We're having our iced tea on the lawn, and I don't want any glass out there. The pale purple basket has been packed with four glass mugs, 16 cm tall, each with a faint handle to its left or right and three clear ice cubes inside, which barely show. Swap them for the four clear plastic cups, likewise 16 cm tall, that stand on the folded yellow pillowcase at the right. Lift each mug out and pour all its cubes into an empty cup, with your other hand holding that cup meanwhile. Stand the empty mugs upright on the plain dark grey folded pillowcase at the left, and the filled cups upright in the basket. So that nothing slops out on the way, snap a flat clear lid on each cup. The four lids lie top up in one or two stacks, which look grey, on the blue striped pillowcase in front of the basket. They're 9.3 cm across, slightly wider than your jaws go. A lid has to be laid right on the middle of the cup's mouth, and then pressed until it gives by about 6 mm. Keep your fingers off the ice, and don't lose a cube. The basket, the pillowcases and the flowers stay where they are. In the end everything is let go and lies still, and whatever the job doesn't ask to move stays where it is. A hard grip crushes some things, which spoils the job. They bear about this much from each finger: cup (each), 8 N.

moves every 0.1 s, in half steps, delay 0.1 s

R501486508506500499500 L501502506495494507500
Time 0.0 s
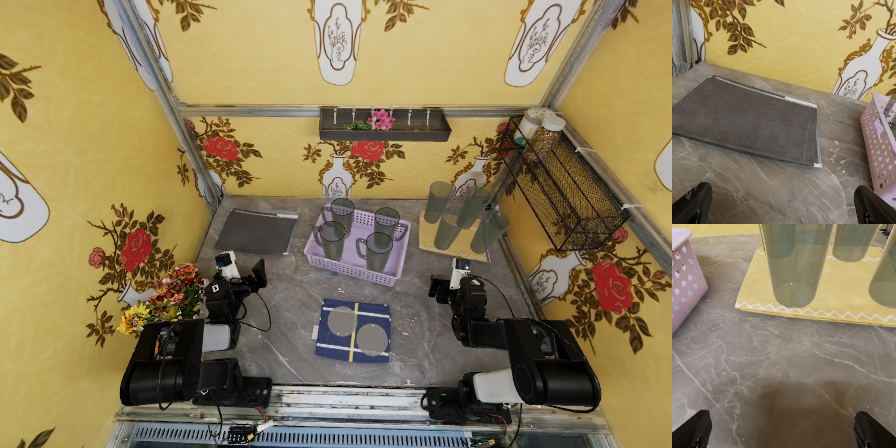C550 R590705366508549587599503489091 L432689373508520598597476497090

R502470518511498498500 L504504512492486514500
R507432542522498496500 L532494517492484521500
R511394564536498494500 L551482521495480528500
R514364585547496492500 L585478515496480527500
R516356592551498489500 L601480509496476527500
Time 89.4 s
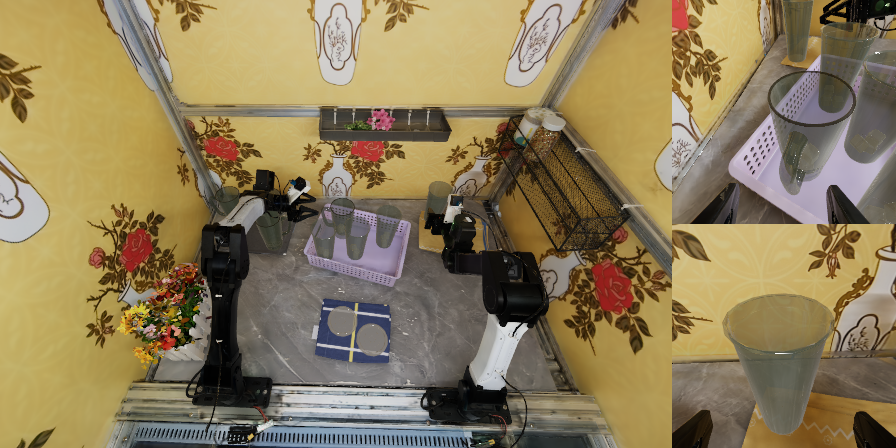C550 R593684421506520598600501493090 L484681423592534518518504402055

R498504499 L504516483488506496500
L502516490490502498500
L501518496490500500500
L500518497492498501500
L498518499493498503500
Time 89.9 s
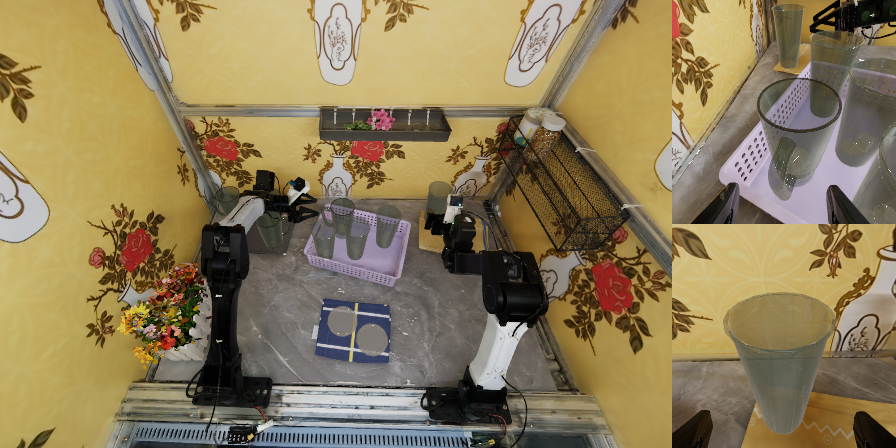C550 R593684421506521598600500494090 L485680421594532515515503401055

L498518499493498503500
R499504504 L500518500494498505500
R500506510 L500516500493498510500
R500508524 L504514501492496519500
R501502537 L506512502491494528500
R501496554 L510510502493492534500
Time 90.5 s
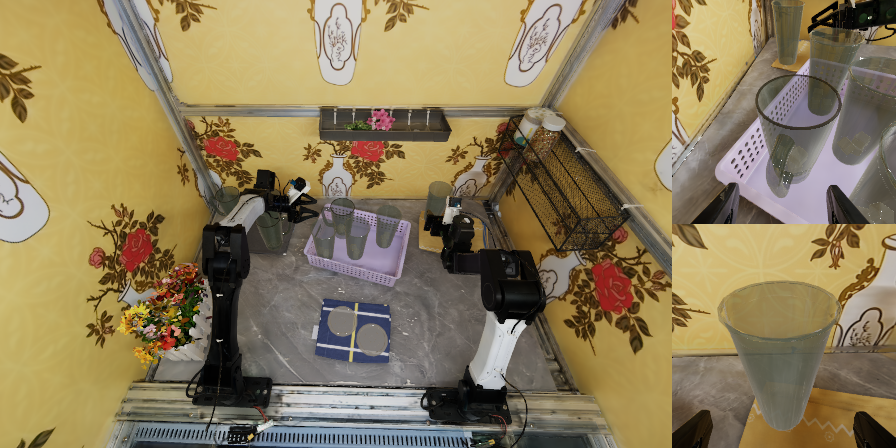C550 R593687423506522597600500494090 L485682421592536514516498401055

R502496560 L515502503497492539500
R503498566 L517498507503492534500
R501504564 L518492513509494528500
R502504557 L519496515512496521500
R502506550 L521498522514496512500
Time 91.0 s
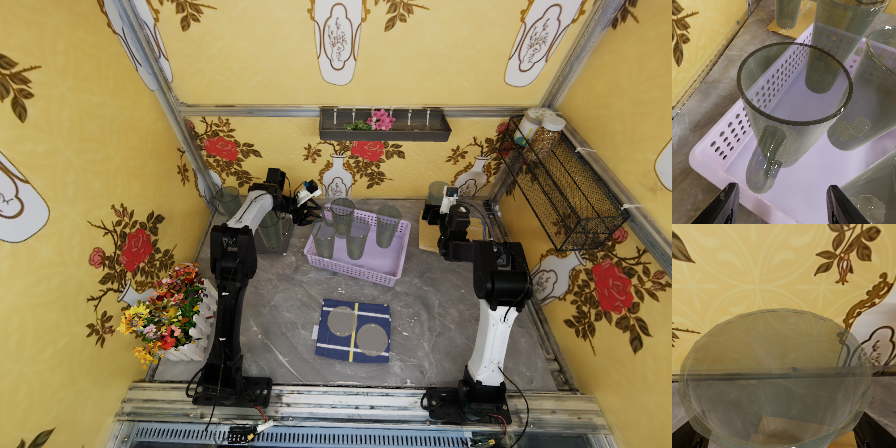C550 R594687436506519598600500494090 L489688419584553511518492402055

R501506537494500501500 L522498525516496509500
R501506527 L522492528517496504500
R500506514 L518486527518496503500
R497504508 L515482528518496503500
R498502503 L512478518518496503486
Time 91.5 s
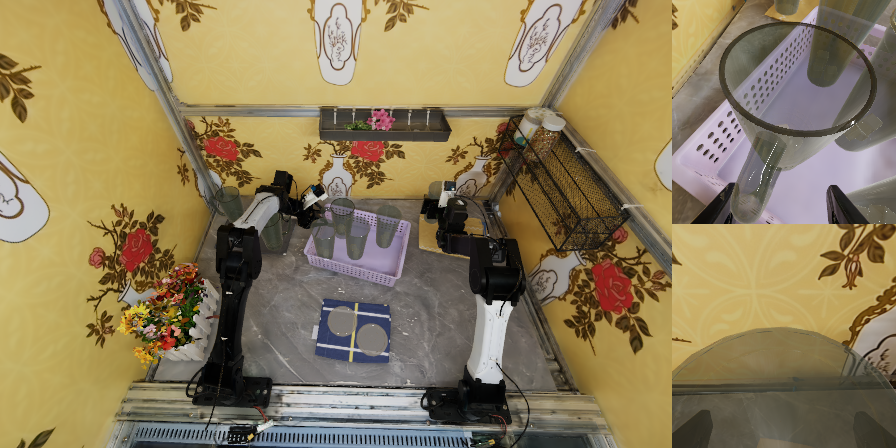C550 R595688441506520598600500494090 L492693420583555511518492402051

R498500503 L509474511518496503486
R497498505 L509470504518496503492
R499498504 L509452504520496499500
R499498504 L506444502519496501500
L507444497518496503500
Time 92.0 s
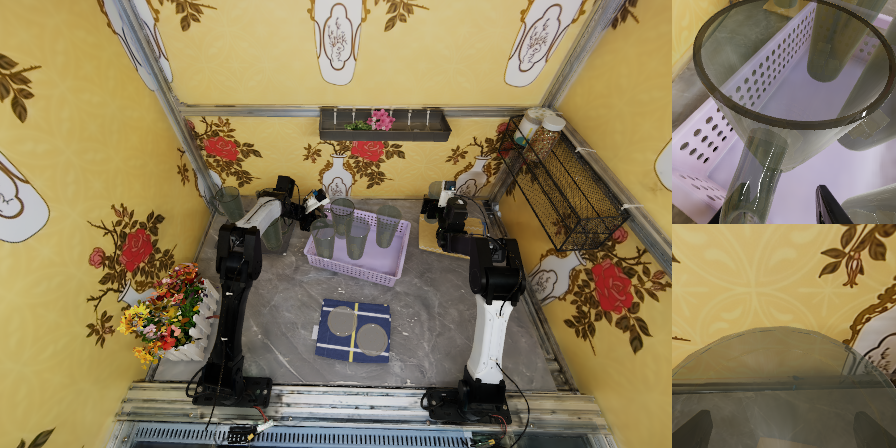C550 R595687441506521598600500494090 L493696418583555511518493402041

L507444500516496501500
L507444505516496501500
L505442511517496500500
L504444512516498501500
L502444511516498501500
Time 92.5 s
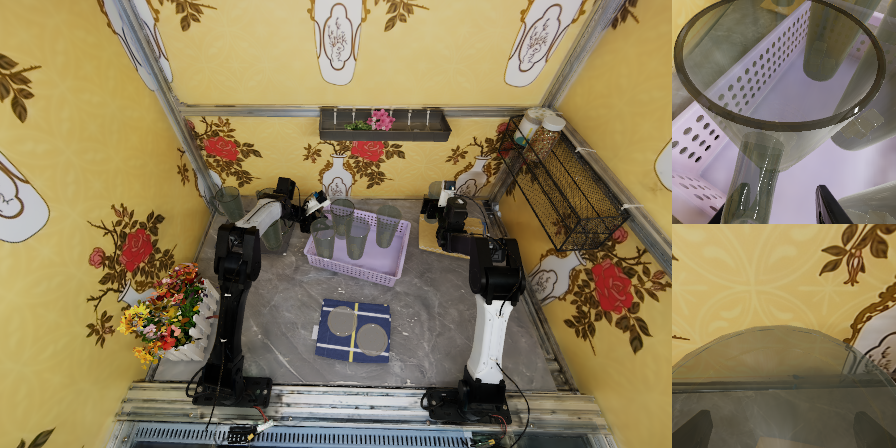C550 R595688441506521597600500494090 L494696417582555511519492402041

L504442512516498501500
L504444512517498500500
L505446511517498500500
R500498500500500500490 L503456509514498498460
R500498500500500500490 L501476508508500499460
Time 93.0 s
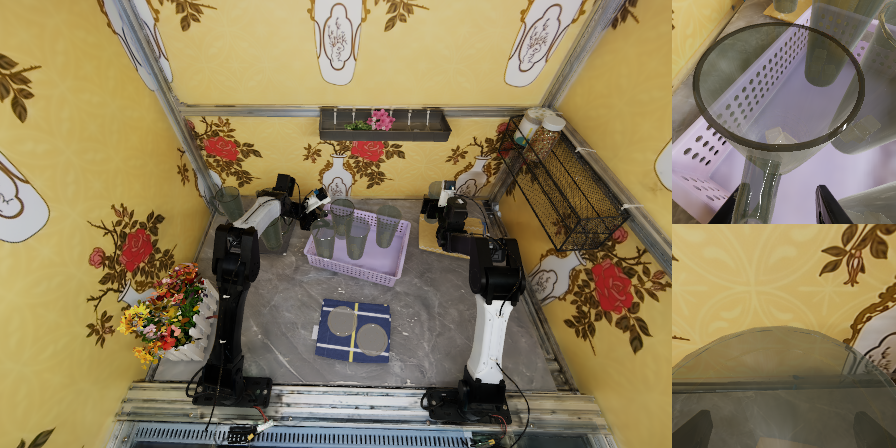C550 R595688441506521598600500494086 L494689417582555516520499402018

R500498500500500500494 L501502506503500500483
L502504504501502498488
L502504504501502498488
L502504504501502498488
L502504504
L502504504
L502504504
L502504504
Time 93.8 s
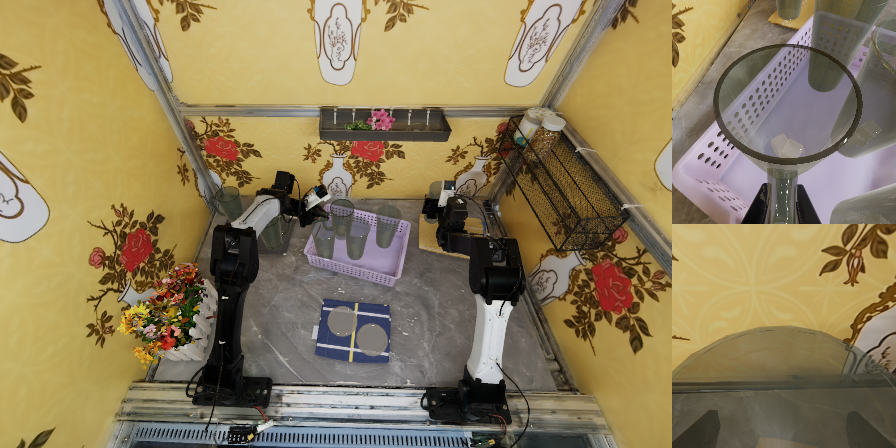C550 R595688441506522597600500494080 L494689418581556516520499402013

L502504501
hold
hold
hold
hold
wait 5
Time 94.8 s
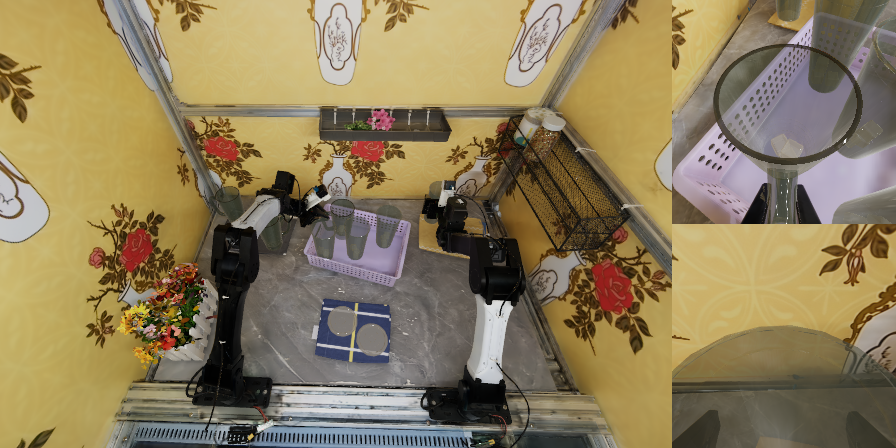C550 R595688441506522597600500494080 L494689418582555516520500402013

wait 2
R498494499 L502464501503500492490
R498490499498500499500 L502426501508502486490
R498478499 L502388501510502482490
R501462498497500500500 L506352499511504481490
R501436498 L506316502515496481490
R501408496 L506298502517490483490
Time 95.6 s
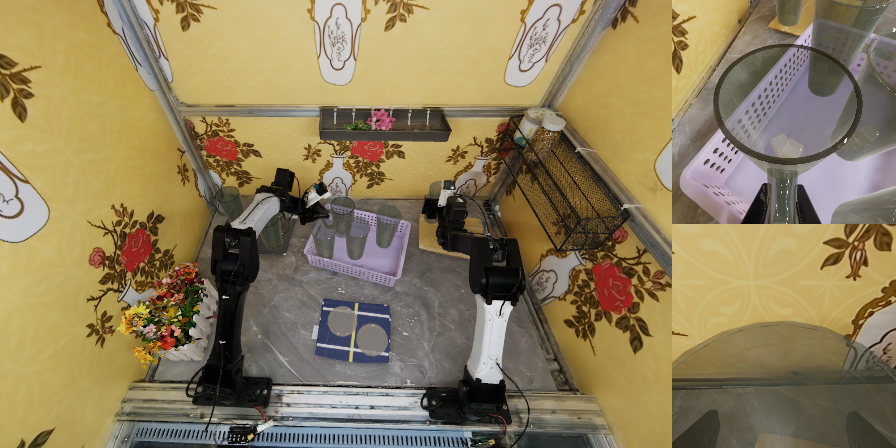C550 R595689441506526596600500494080 L495682420583554518520502402013

R492382487506498499500 L501288491516474484490
R484372477508496499500 L499266487516460487490
R466382447508492499500 L499236480525446488490
R453398424507490500500 L504218476536436486490
R429428389503484500500 L517228465551446487490
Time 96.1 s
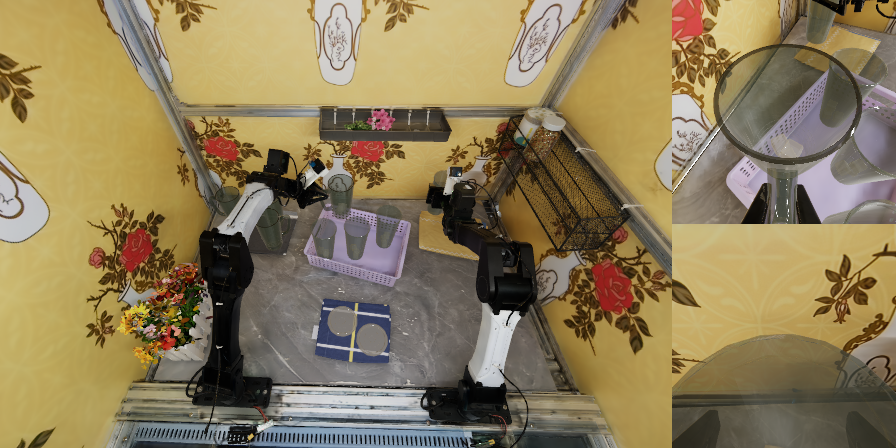C550 R593668436505522598600500495080 L494656418577552537541503409013

R410448371500480500500 L521244463564458489490
R402460361497478500500 L520272465586478496490
R402460361498478499500 L514290463603492503490
R400458364500476500500 L509300460617504511490
R397464367498474499500 L509292455629512514490
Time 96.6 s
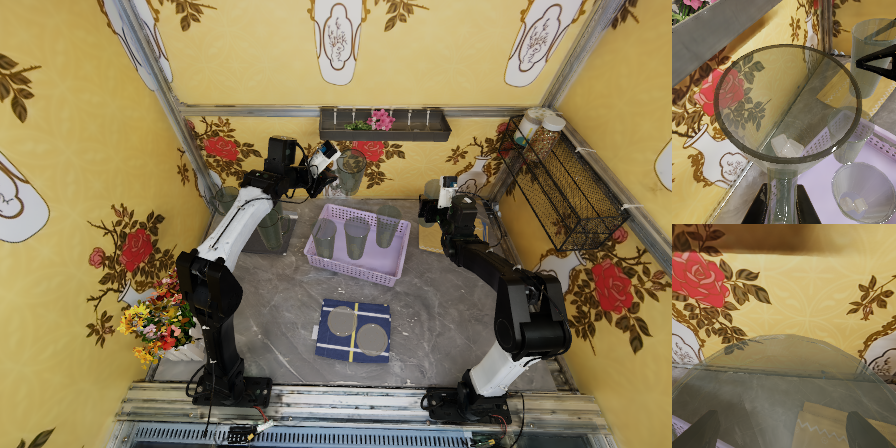C550 R574658410491522597600501509080 L502634409573541555545532417013

R390470375498470499500 L511278449641518515490
R387478379496468499500 L511266439646520514490
R382484386494468498500 L511276432642520514490
R380488389492468497500 L512290428636520515490
R378488395495470497500 L512334428616516512490
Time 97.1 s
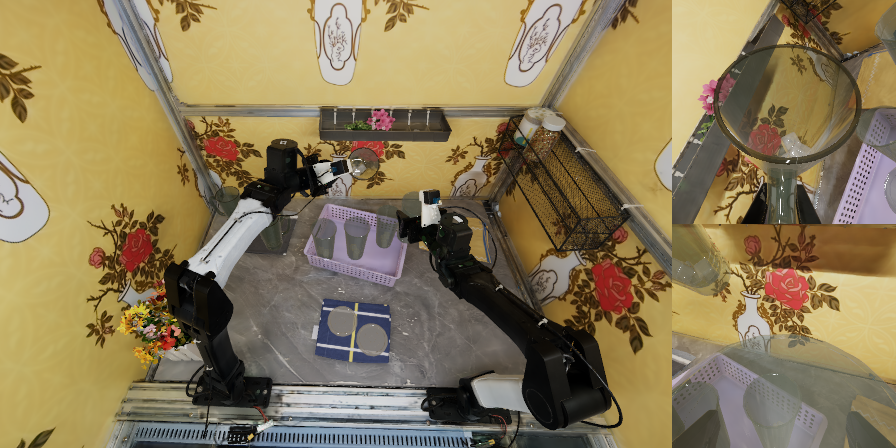C550 R548648387468519593594501533080 L508621403579522557520579443013

R382490400495474497500 L511374432598512510490
R396492415495480497500 L504420442569506506490
R408490429495484497500 L500446454548502504490
R437486451497490500500 L491424467539498496490
R456474465500494503500 L484394477541494487490
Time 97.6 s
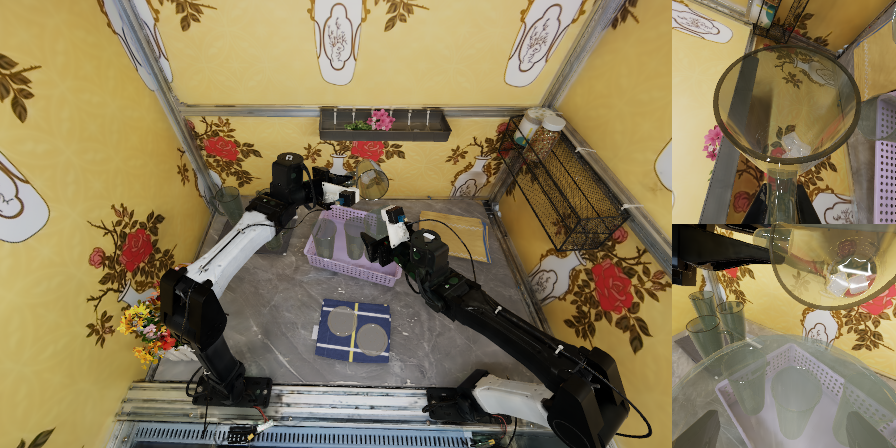C550 R523645369449522583585499553080 L512630395583524551500591458013

R484478484 L482366480541492483490
R499484492 L481360482541492480490
R507490497500506503500 L481360482541492480490
R507492497500506503500 L481360482541492480490
R506490499502504504500 L483366483539492479490
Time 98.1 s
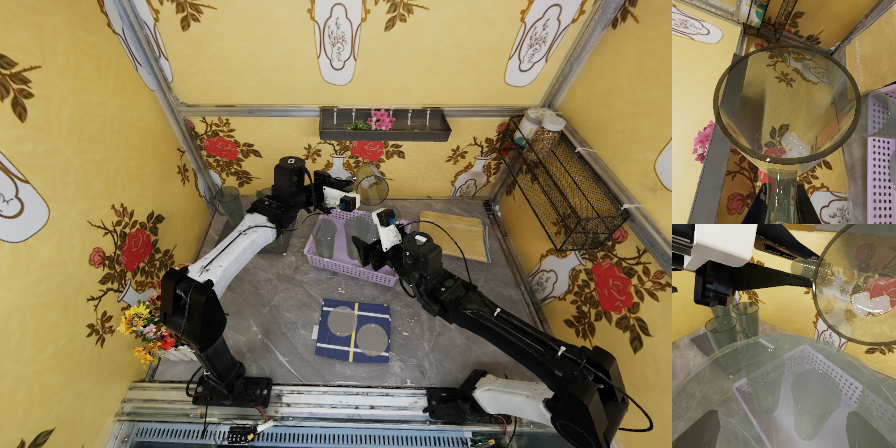C550 R520644367448522582584499554080 L511627394582521553501592462013

R504488498 L486382485535494481490
R504488498 L493412493528496485490
R504488498 L497448500517498490490
R502490497 L501480508506498495490
R501494498 L501498508
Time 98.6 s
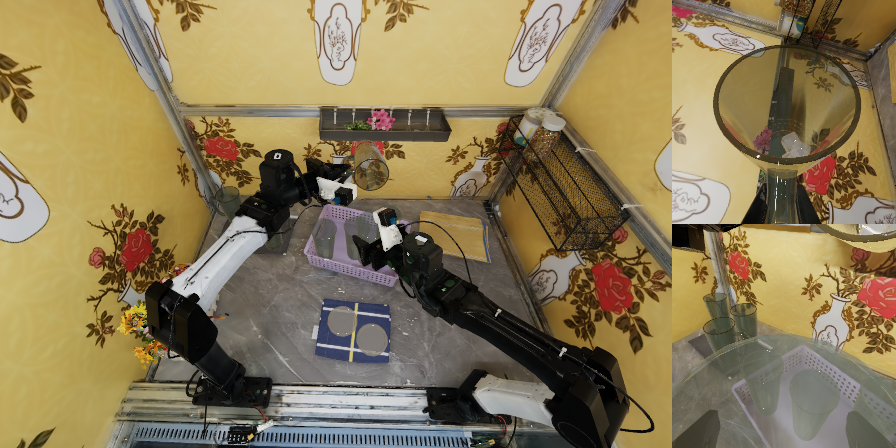C550 R521643367449521583585500553080 L510613392583507556508597476013

L501504508
L503506507
L503506507
L503510507
L503512507
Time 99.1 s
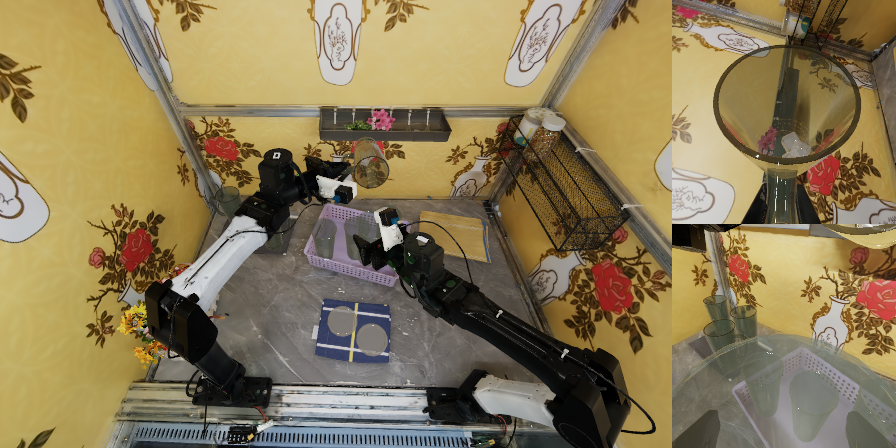C550 R521642367449521583585500552080 L510612392583506556509597476013

L503512507
L503512507
R500504500 L502508504
R500504500
R500506500
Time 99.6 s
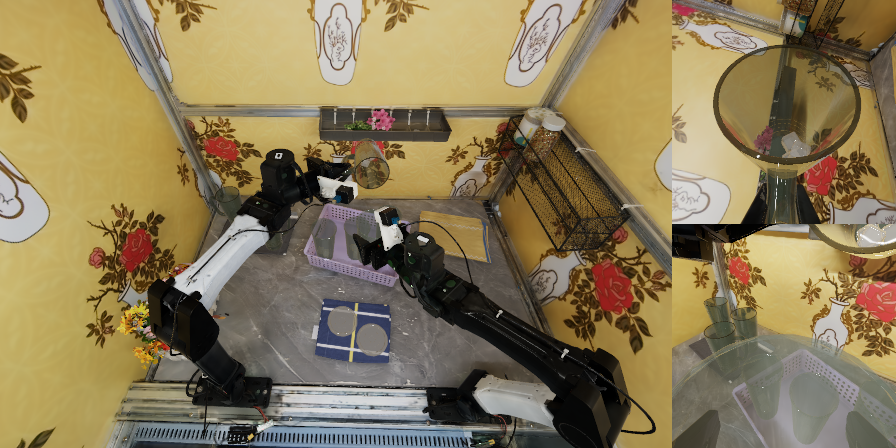C550 R521642367449520583585500552080 L510614393582507556509596475013

R500506500
R500506500
R500504500
R500504500
R500504500
R500504500 L499496494504500501490
R500504500 L500496490507500500490
R500504500 L498498479514498500490
L497500466520500499490
L495506451526500501490
L491500440532500500490
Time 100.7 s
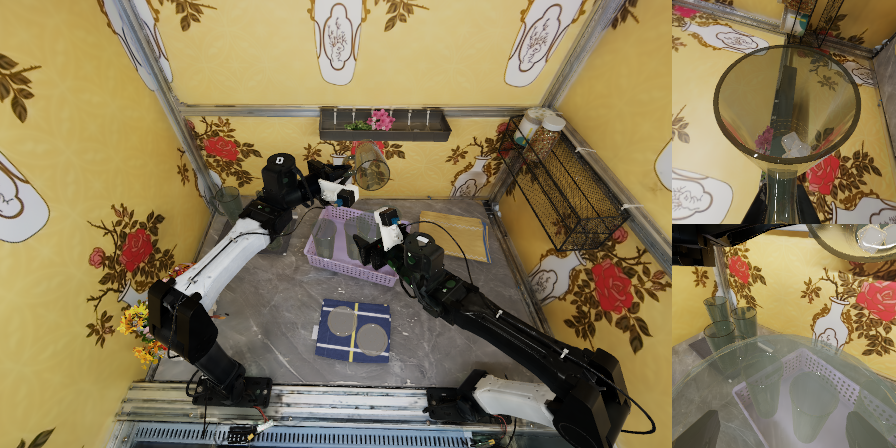C550 R521642367449520583585500552080 L511617391582506557508597478013

L491486440537500499490
L491476443541500497490
L490470454544500496490
L489474463543498498490
L489478473540498499490
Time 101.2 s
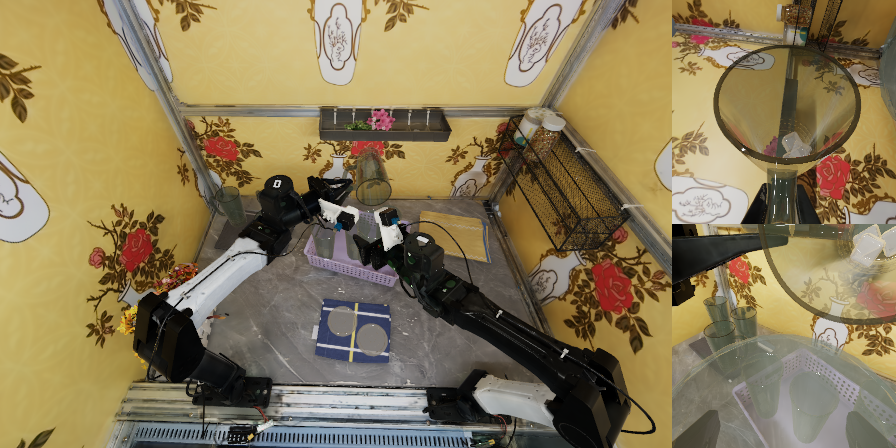C550 R521642367449520583585500552080 L511617383583495555508600498013

L492482477534498500490
L492482477533498498490
L492482477532498500490
L491482474532498500490
L491482474532498500490
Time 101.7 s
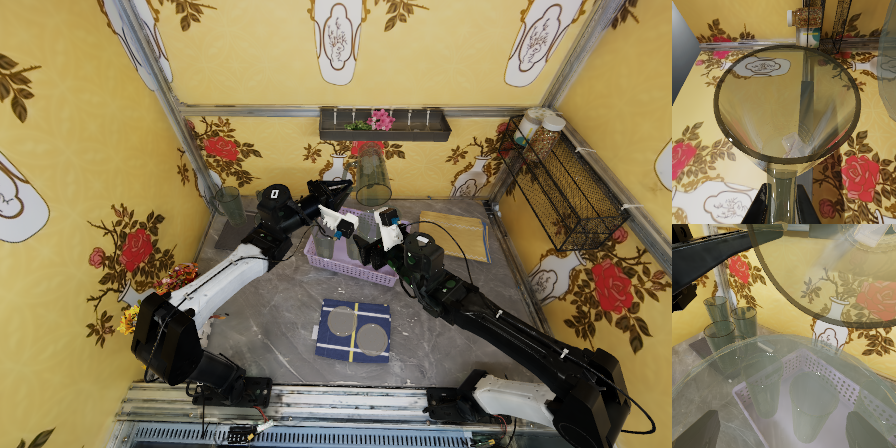C550 R521642367449520583585500552080 L511616382583487554508599512013

L491484474529498501490
L491486474527498499490
L492490477524498500490
L492492477520500499490
L492494480514500500490
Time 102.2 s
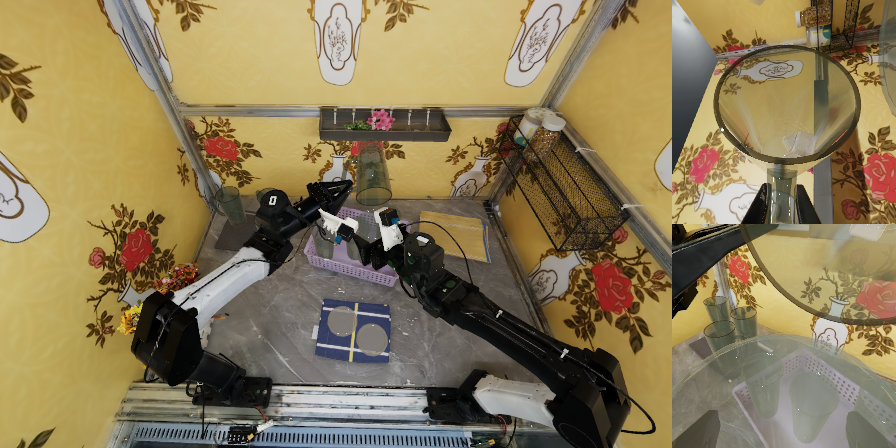C550 R521642367449520583585500552080 L511615380583480553508597524013

L494498481509500501490
L494502484506500502490
L494504484
L495504487
L495502489
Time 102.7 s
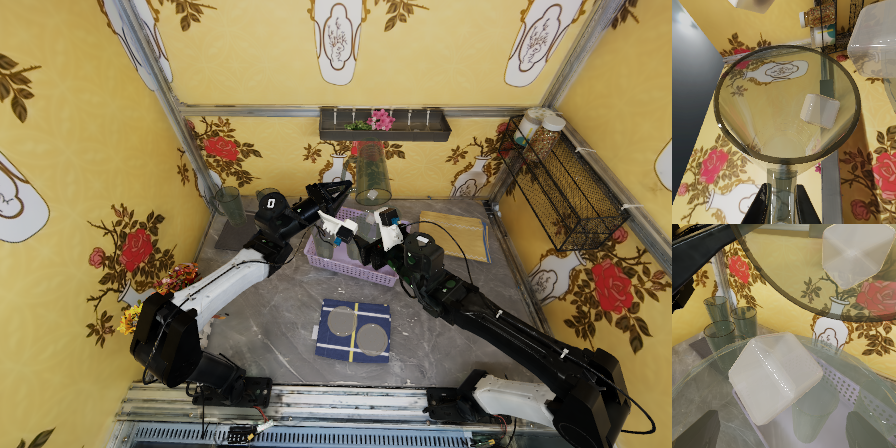C550 R521642367449520583585500553080 L510614379583478552508596527013

L495504489
L499504492
L501502496
hold
hold
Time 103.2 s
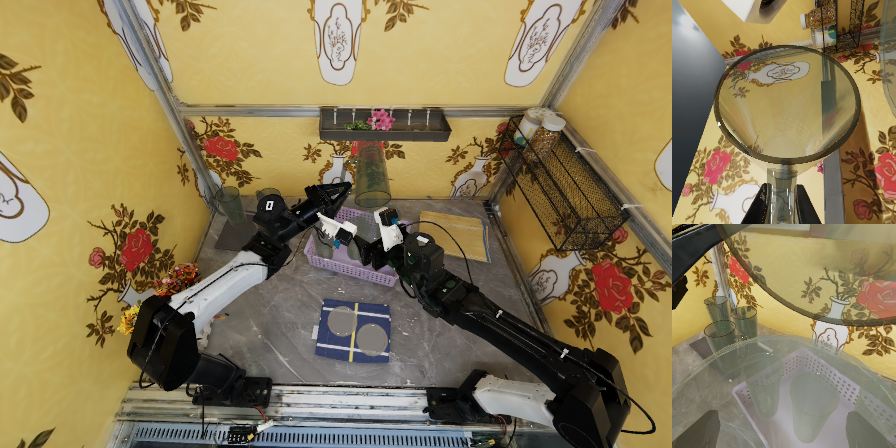C550 R521642367448520583585500553080 L510614378583478551508596528013

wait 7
R504506508502504501500 L496496512494500498490
R509512516505506503500 L494490523486500495490
R525532537505512503500 L471484538475496487490
R538544558508518506500 L455480551465492480490
R562554582510526507500 L414492564457480467490
R572556592511530508500 L385508566448472459490
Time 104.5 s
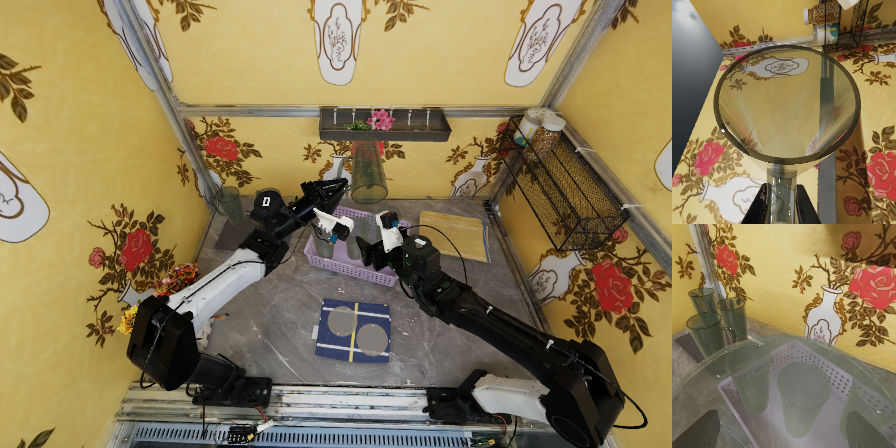C550 R526654374455523586589500546080 L505613382580479556514597518013

R571556576514530508500 L361532556443464448490
R564552559516530509500 L343548547443456438490
R545554529518524510500 L338556540440452432490
R532558513518520510500 L338556540441450427490
R520558507515514510500 L336554539442448426490
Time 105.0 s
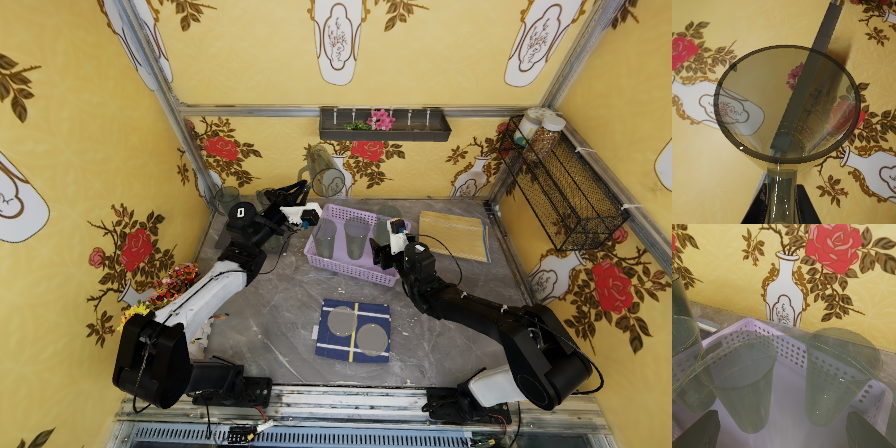C550 R537675383469524592595498532080 L477625390555484582542590489013

R513554506513510509500 L337558538442446426490
R506532509513508509500 L338568536439446426490
R504516508511506508500 L339582534435448428490
R504498508511506508500 L341592533435448428490
R504492508510504507500 L342598531434448430490
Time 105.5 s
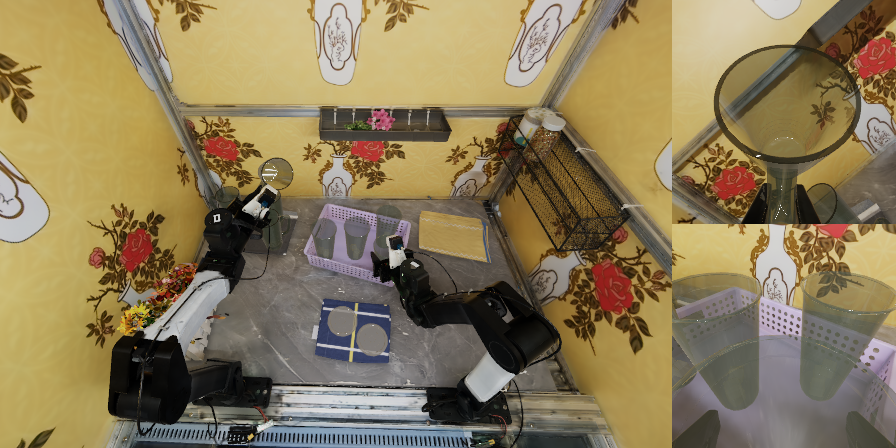C550 R538688383472524593596498530080 L446636397520500598579559484013

R504490505508504506500 L361602528439448430490
R505490503504504505500 L377602529443448431490
R503490502504504505500 L410622528448450432490
R505492503504504505500 L432644524448450435490
R505492503504504505500 L456658518455456442490
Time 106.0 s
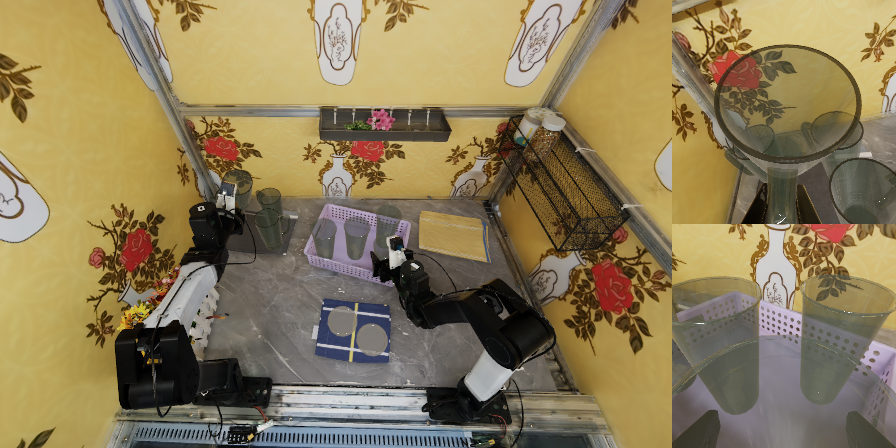C550 R538688383472523593596499529080 L423656400493532595598520500013

R505492503504504505500 L469656517461462451490
R503494502 L476632513474472464490
R503498502 L483618507481480475490
L489594502489486485490
L489570505494490491490
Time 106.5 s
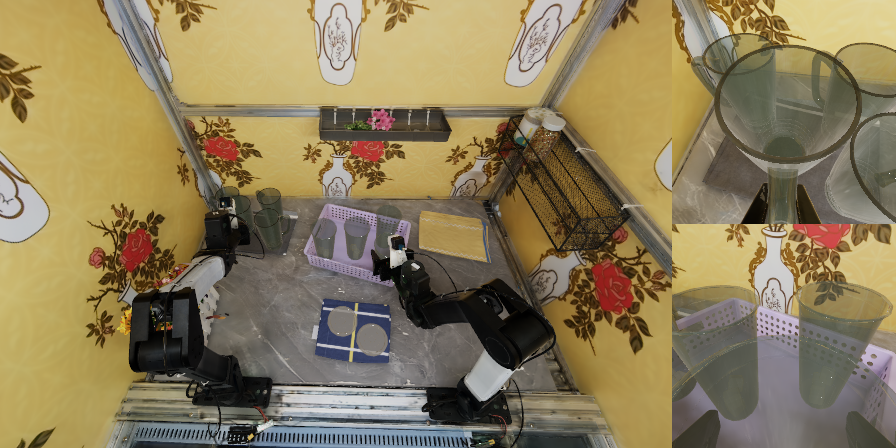C550 R539687383473521594596500528080 L421682401489552584599501512013

L488548504495492497490
L489540502494494498490
L489532502496494499490
L490532500494494498490
L492532501494494498490
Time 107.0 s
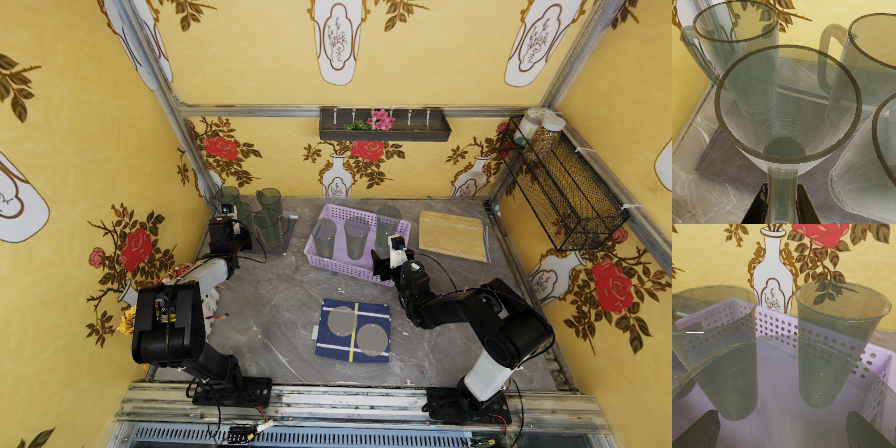C550 R539687383473521594596500528080 L421685401488553584599500514013

L492530501494496498490
L492530501494496498490
L492530501494496498490
L493526500494496498490
L494516498496496499490
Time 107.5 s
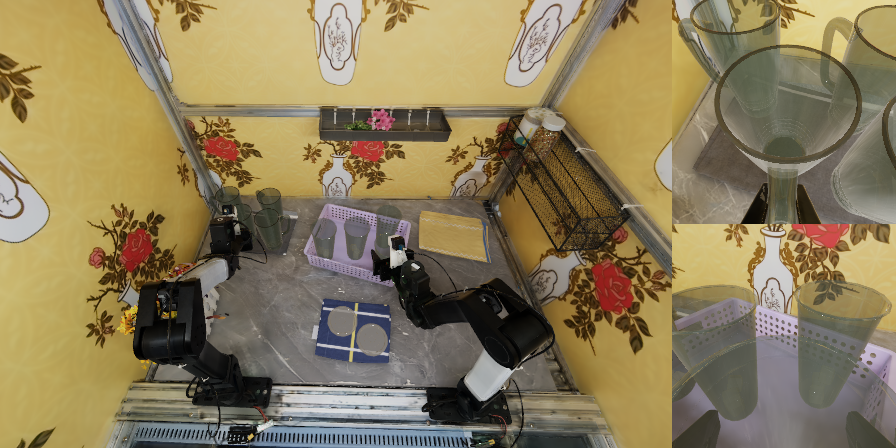C550 R539687383473521594596500528080 L420688401488554583599500515013

L495510497
L495510497
L495510497
L496510495
L498510496
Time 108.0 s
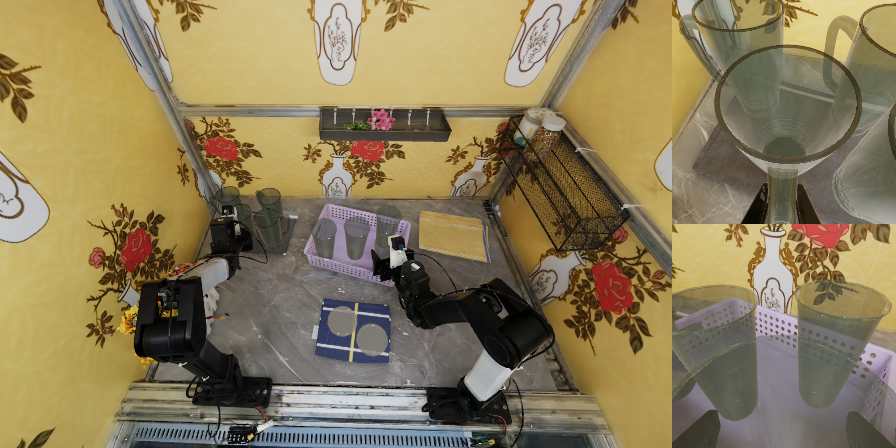C550 R539687383473521594596500528080 L420688402487554583599500516013

L498510496
L498510496
L498508496
L498508496
L498508496
L498508496
L498508496
L498508496
L498508496
L498508496
L498508496
L499508494
R500500500498500499510 L499508494496500499536
R500500500498500499510 L499508494496500499536
R501498496498500499506 L501506491496500499527
R502498494 L511504488494504498500
R508494479497502498500 L518496471494504498500
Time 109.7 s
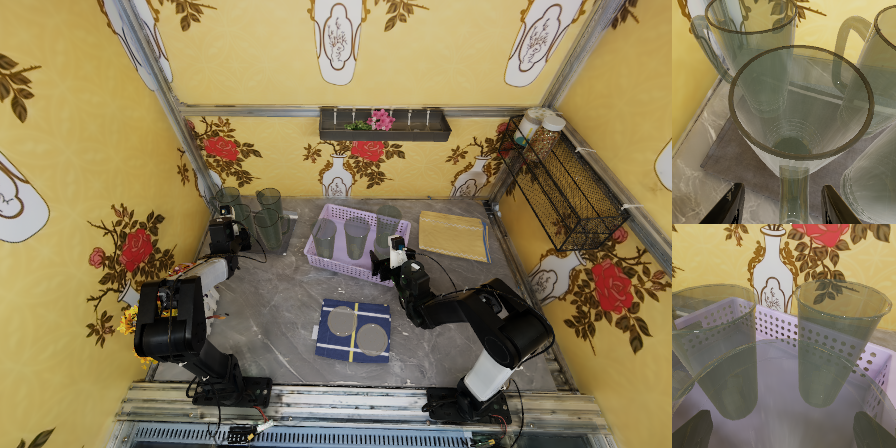C550 R539688383473521594596500528090 L418688401484554583598501518048

R514488466 L519486455494502498500
R522484440492502494500 L541480434498500499500
R524484424487502494500 L560482420498498499500
R526488403474500489500 L598508415497502498540
R532500395461498485500 L622526417494502498540
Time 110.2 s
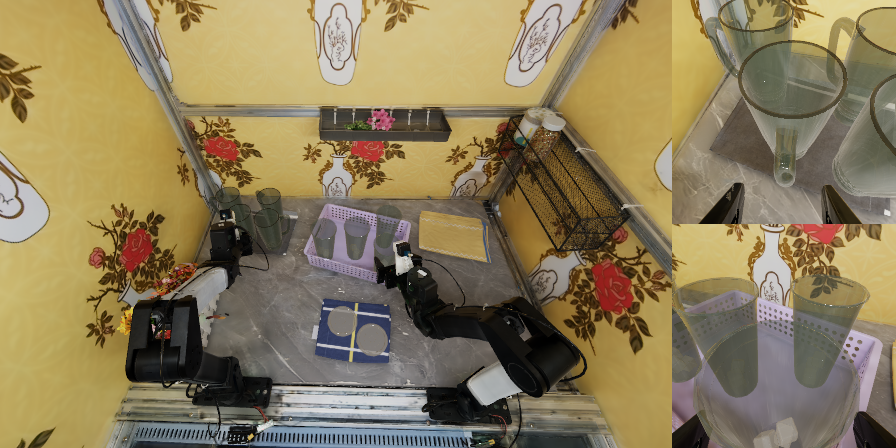C550 R542683372473525593596499528090 L425683392483552583598502519067

R552510397451498483500 L636544410488514499523
R570528400440496480500 L639548402483524500500
R587538400429496480500 L629542388479540502500
R596528401423496481500 L626536378475554504500
R580506402429496482500 L620534369474566506500
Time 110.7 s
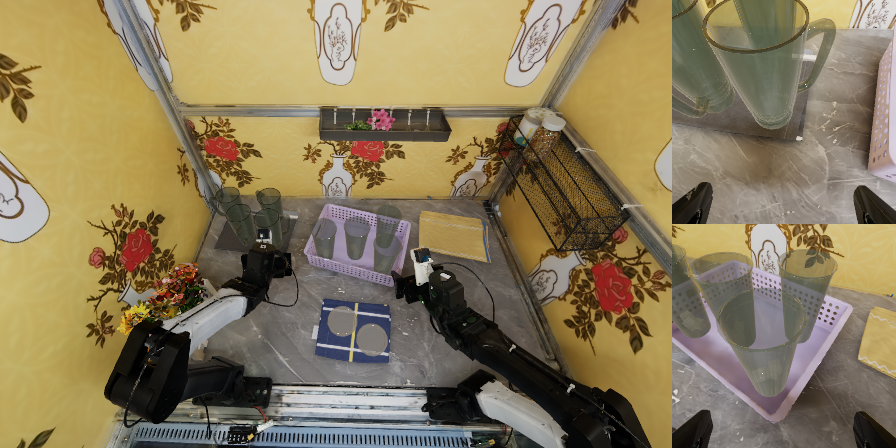C550 R556677357477548584596500527090 L454689375500558582600504497090

R560496403434494483500 L622538363470576508500
R531488421449492486500 L624548360469584510500
R514480441464494492500 L626554358468588512500
R507492459477494494500 L625560356469588513500
R505502472483496496500 L623562354469590513500
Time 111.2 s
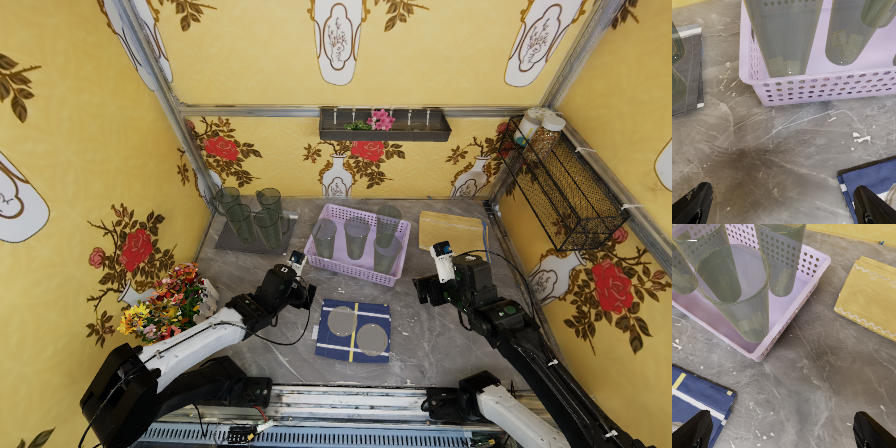C550 R564670348480568570596500527090 L479692353534567566587505450090

R504506481490496498500 L608560366472582512500
R502498487494498498500 L592558379474574513500
R501490491 L568542406480556511500
R499488494 L552524429485542507500
R498488496 L532508454490526500500
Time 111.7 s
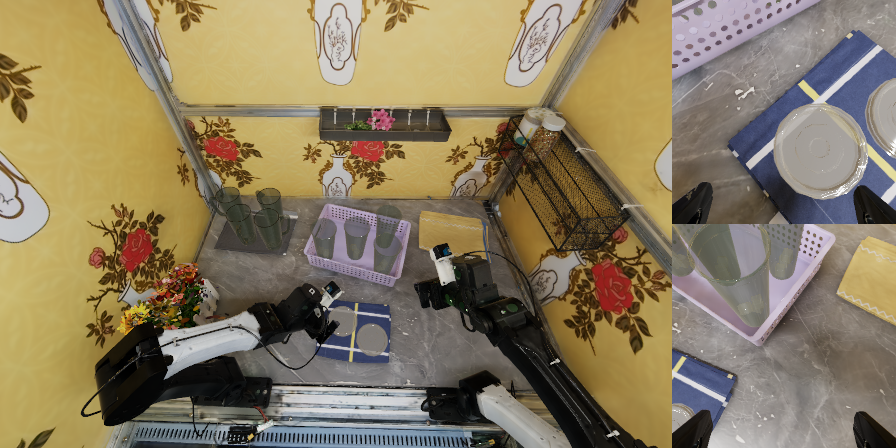C550 R564672345481572566596500527090 L496702335549577541560503420090

R500492497 L520502468491518499500
R500494497 L511500474493514500500
R498496499 L510500475494512498500
R500496500 L510500475493512500500
L510502475493510500500
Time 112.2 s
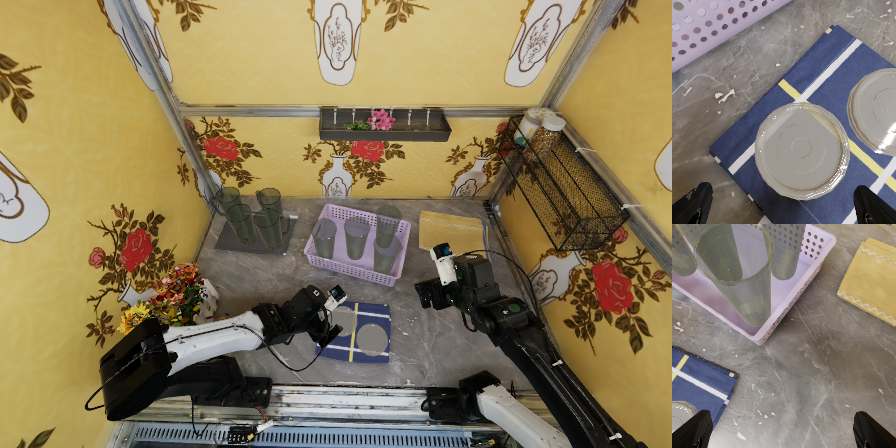C550 R564671345481572566596500528090 L497702333551577538557502418090

L508502479494510501500
L503502485496506499500
L500502493
hold
hold
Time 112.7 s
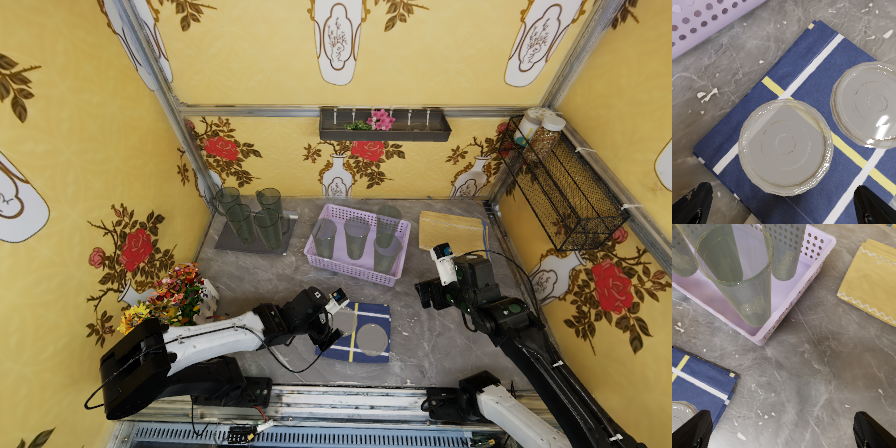C550 R564671345480572566596500528090 L499702330553578533554500416090

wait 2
L498506499
L498512499
L498526499
L500540497
L501552498
L506554502
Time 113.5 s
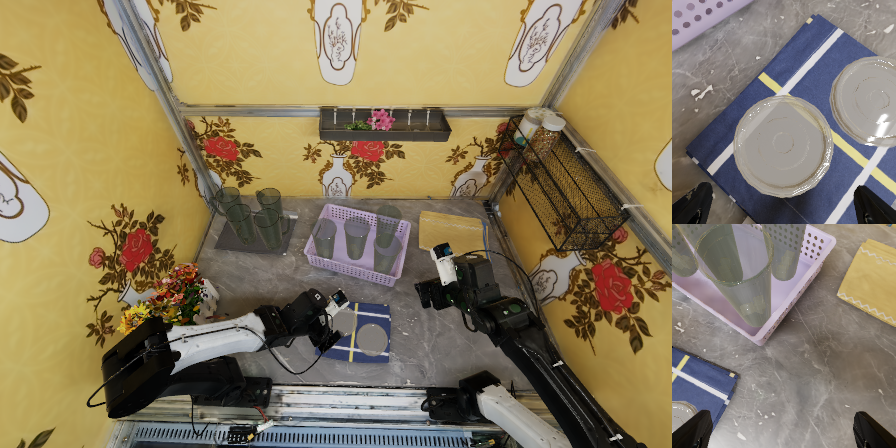C550 R564671345480572567596500528090 L498706329552579532553500415090

L511542508
L516532511
L514520512505498496500
L509514511505496496500
L503510507
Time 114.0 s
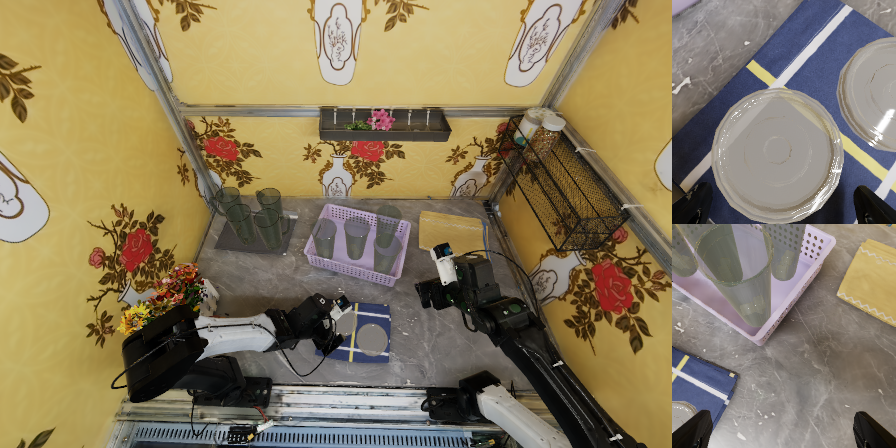C550 R564671345480572567596500528090 L501712330553579532553500415090

L499510504
L494512501
L493514503
L492514501
L492512501
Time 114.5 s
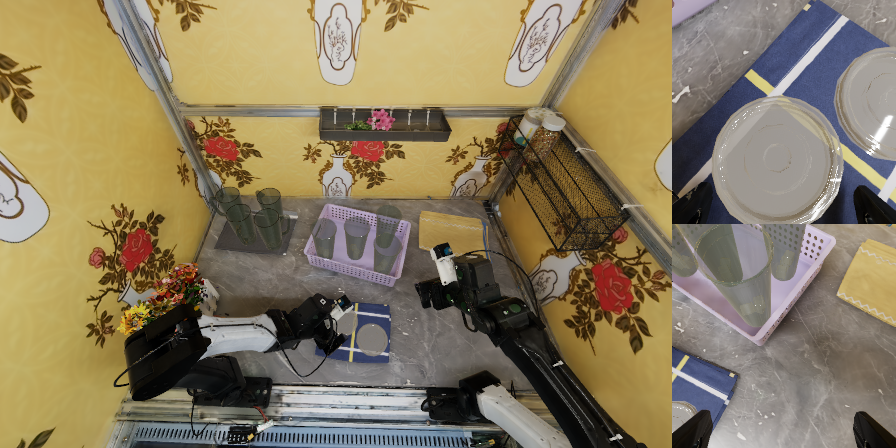C550 R564671345480572567596500528090 L501712331554578533553500415090

L494506501
hold
hold
hold
hold
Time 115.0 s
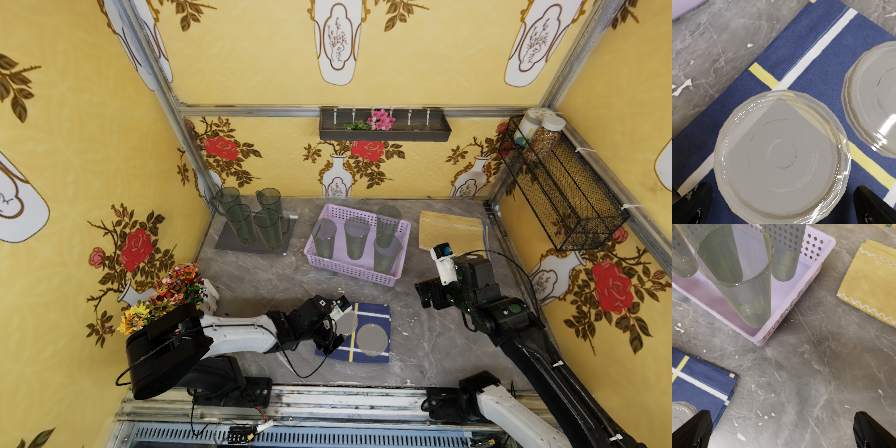C550 R564671345480572567596500528090 L501713331553578534554500416090

hold
L500502500499502502487
L500502500499502502487
L500500500499502502492
L500500500497502500494
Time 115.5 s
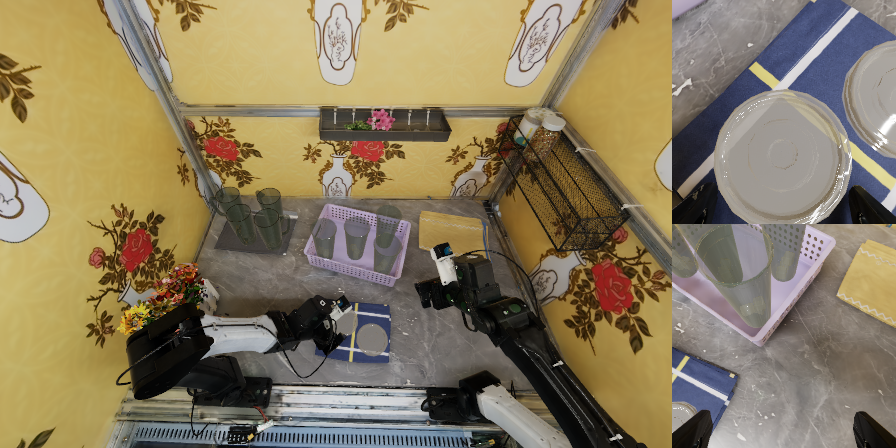C550 R564671345480572567596500528090 L501713331553578534554500416083

L500500500497500500494
L500500500499500502494
L501500498500502500504
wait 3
R490508493500494500500 L498498496498502503500
R481516485498488499500 L495494494
R461536465497476498500 L493482493497500505500
R442556447493466495500 L491470491497500505500
R418576428490454493500 L491448499
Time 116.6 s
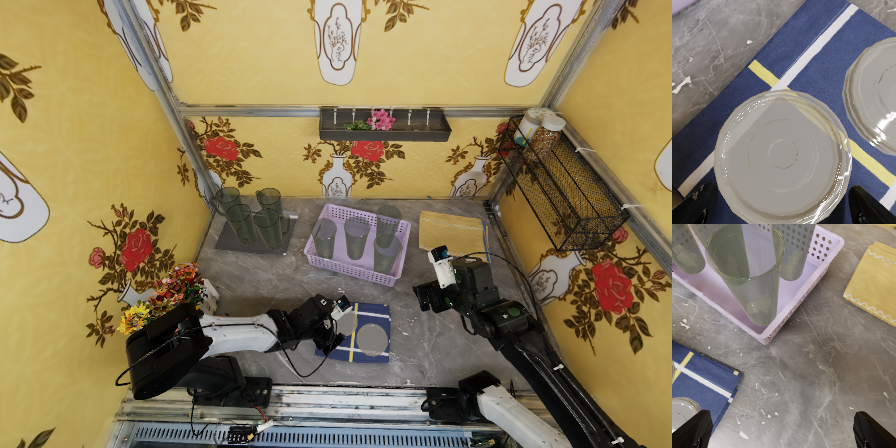C550 R560674341475572565593500536090 L500712330550580533554501416083

R408584422489446492500 L497430508497498500500
R404590418489444492500 L503408527498496499500
R405592416490444493500 L504400544497494500500
R413582422490450493500 L505388567499490502500
R423574432492456494500 L509382577499488502500
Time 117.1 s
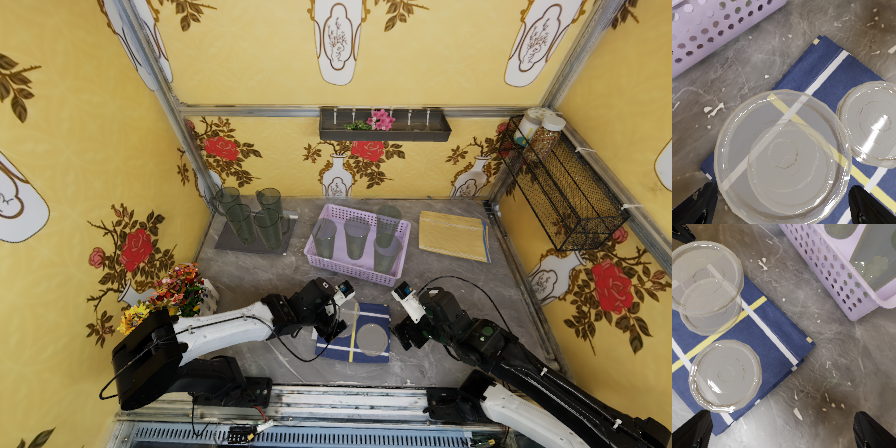C550 R541691324456578545571499570090 L503694338550579534556500417083

R447556451493470495500 L513388590498486503500
R465546463493480495500 L514400595497484505500
R483526479495490497500 L514414602494482505500
R492514490 L518418607494480505500
R500512493 L521426617495478504500
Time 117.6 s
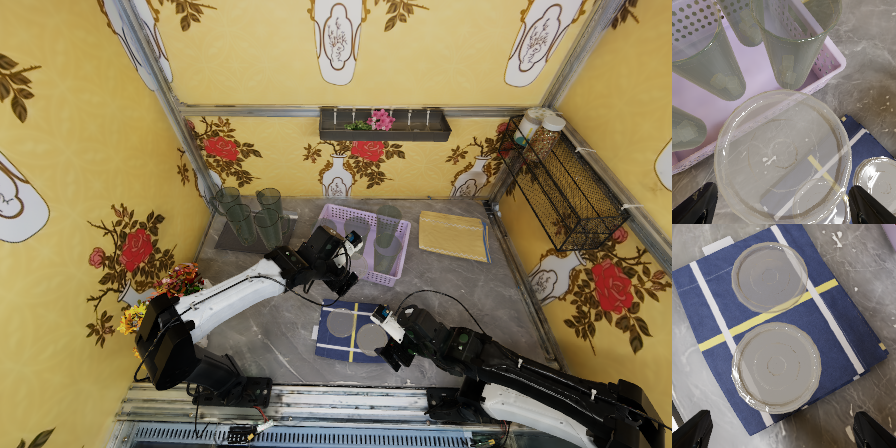C550 R533699317453581535560499580090 L509670361546578541566500425083

R501512491 L520434621496478502500
R501514491 L517452622498478503500
R501514491 L515466622499478502500
R503514492 L509490599500480500500
R503510492 L503506580501482498500
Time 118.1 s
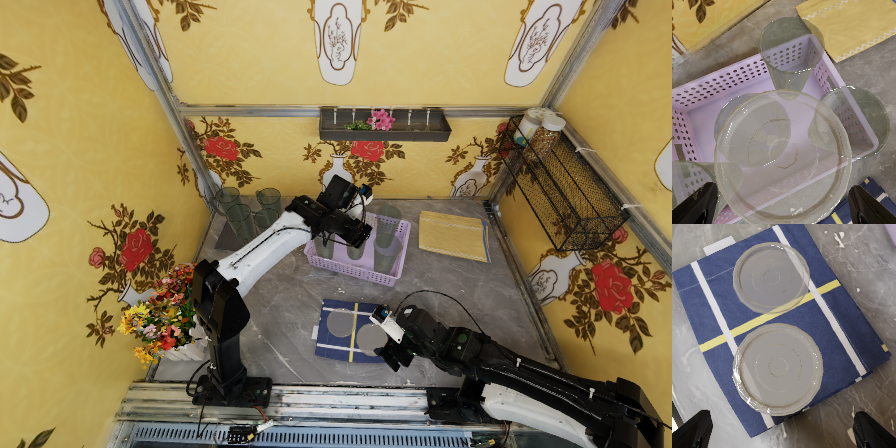C550 R533699317453581535559500581090 L517659387543577547573500432083

R502506494 L494522544500486500500
R501502498 L492526526503490500500
L491522513504492498500
L489520509503492500500
L490500510505492496500
